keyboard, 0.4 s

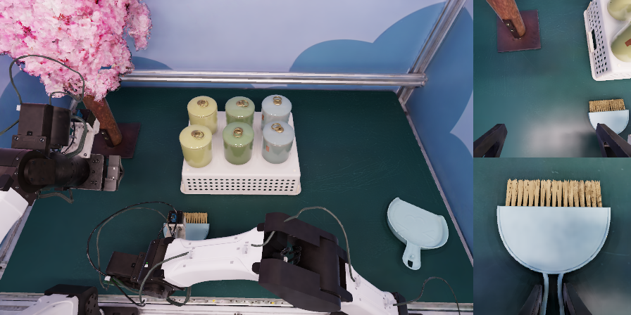R -128 736 253, 1 85 52, 100 -1 0, 21. L -291 541 368, 4 83 56, 100 0 -7, 93. Camera 751, 0 80 60, 100 0 0

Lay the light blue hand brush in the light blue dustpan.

R> d44 r51 k2 e2 j1 x21
